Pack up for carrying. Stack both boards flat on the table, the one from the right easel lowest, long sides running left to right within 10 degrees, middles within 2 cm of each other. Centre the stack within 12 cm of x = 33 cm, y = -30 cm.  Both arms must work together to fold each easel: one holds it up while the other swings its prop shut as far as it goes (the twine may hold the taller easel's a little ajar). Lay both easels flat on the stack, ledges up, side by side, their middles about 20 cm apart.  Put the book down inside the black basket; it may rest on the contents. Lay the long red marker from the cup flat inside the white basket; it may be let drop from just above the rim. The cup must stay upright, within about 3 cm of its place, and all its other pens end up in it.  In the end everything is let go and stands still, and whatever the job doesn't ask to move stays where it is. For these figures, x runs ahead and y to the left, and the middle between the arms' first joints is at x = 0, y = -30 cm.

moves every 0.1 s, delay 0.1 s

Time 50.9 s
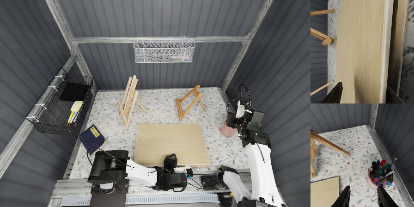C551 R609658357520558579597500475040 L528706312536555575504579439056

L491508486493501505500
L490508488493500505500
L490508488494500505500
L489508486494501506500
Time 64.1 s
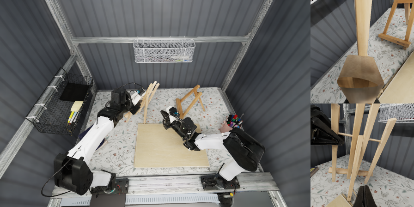C551 R509663369435495576576497565000 L479651380549548573567534434011

R492488499505499503500 L508432510524514494490
R495490499504499503500 L508433510524516495490
R495492499503499502500 L510434509524518495490
R495494499 L511435507524519494490
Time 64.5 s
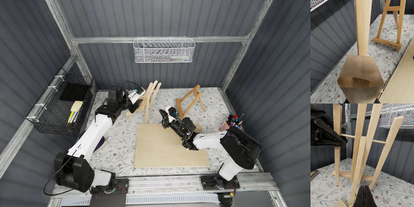C551 R508660369435491575576496565000 L480648380559545567559532426011

R495495500 L511437505524519494490
R495496500 L509440506524514495490
R497498499 L507443507524509496490
L505445508523505497490
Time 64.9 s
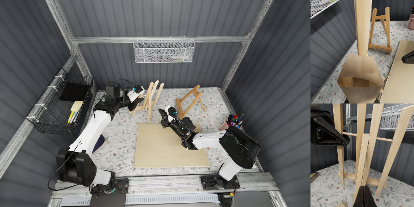C551 R507659369434489575575496566000 L482645379570542557548531418011

L502446510523502497490
L501446512523501497490
L500446513523500497490
L500450512521500497490
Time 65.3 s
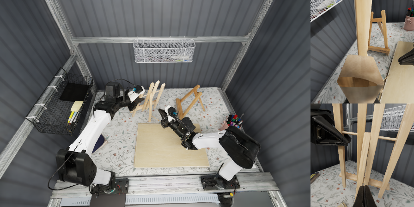C551 R506659369434488574575496566000 L483643379573540556546532417011

L500459511519500497490
L500470508515500498490
L500478506511500498490
L500482504509500499490
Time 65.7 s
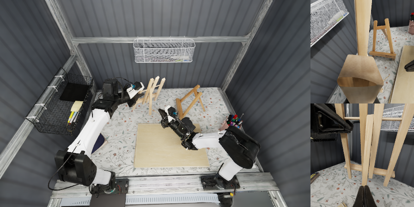C551 R506659369434488574575496566000 L483636381573533559546540421011

L500485503507499499490
L500489502505499499490
L500493500503499499490
L500496499
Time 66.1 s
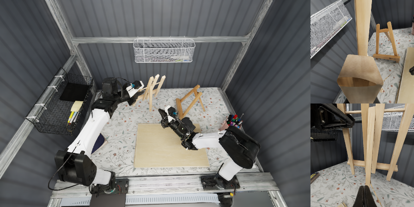C551 R506659369434488574575496566000 L483632382574529561546545423011

L500498499
hold
L500504500
L500504500
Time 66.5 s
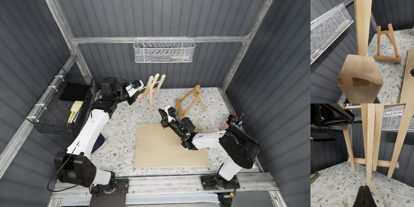C551 R506659369434488574575496566000 L483631382574527562546546425011

L499504501
L499504501
L499504500
L500504500
L500504500
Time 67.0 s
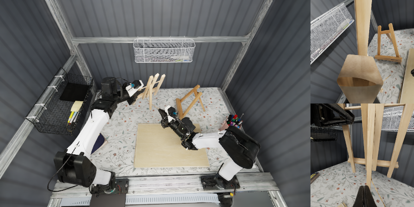C551 R506659369434488574575496566000 L483631382573527562547546425011

L500504500
R494503511501501499500 L500503500
R487506522503501499500 L500504500
R482506531504502499500 L500503500
R484499532506502500500 L500503500
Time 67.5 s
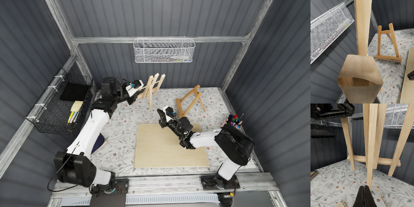C551 R503663372434491575575494566000 L483631382573527563547546425011

R490491525507502502500 L500503499
R494487518503500503500 L501504499495500500490
R494489514499499504500 L502504499490499500490
R494490513497499503500 L502502500488499499490
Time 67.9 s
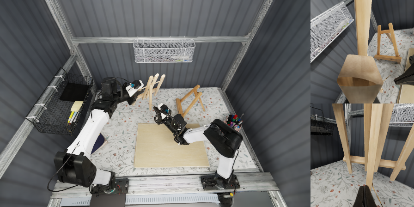C551 R498665379435490575576492565000 L483632382573529562547544424011

R494495513495499501500 L502498501489499497490
R495500514493499499500 L503500502489500495490
R496503514492500497500 L503503502488500494490
R498502511494500498500 L503503503491501496490
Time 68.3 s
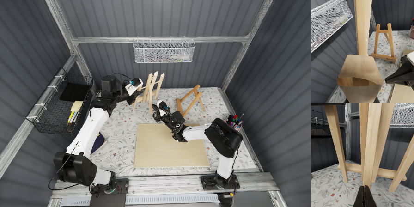C551 R496662381434491574575495566000 L483631381572533561550535421011

R498501511494500498500 L504500502491502495490
R499500511494500498500 L504498501492502494490
R499496511496500500500 L504497501493502495490
R499495511496500500500 L503498501493502495490
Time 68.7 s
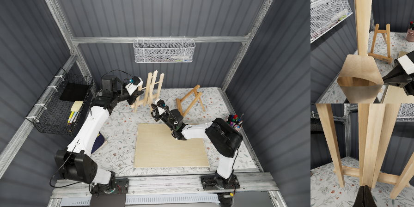C551 R495664383434497575575495566000 L483632381573535559552527419011

R498496511495500499500 L502498502492503494490
R499496510496500499500 L502498502493503495490
R500496509497500500500 L502498502494503496490
R502497507 L503498500496503497490
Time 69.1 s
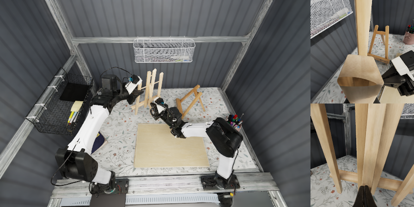C551 R494664385433501575574496567000 L483632381574536557553521418011

R502496506 L504498500497503497490
R502494506 L503498500498503497490
R502493506 L503498500499503498490
R502494505 L503498500499503498490
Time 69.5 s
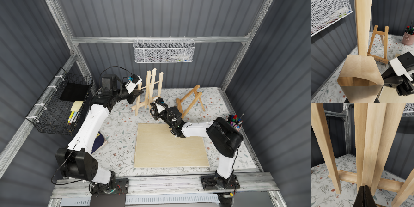C551 R494664385433502574574496567000 L483632382575536556553518417011

R502495504 L504499499499503498490
R501497502 L504500498
R501497501 L503500497
R501497501 L503500497
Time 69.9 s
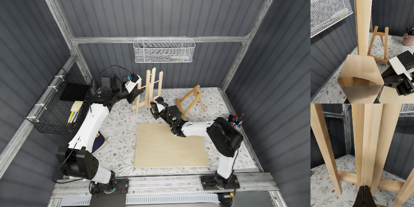C551 R494664386433502574574497567000 L483632382575535556553518417011

R501497501 L503500498
R501498501 L502500498
R501498500 L502500498
R500498500 L502501498
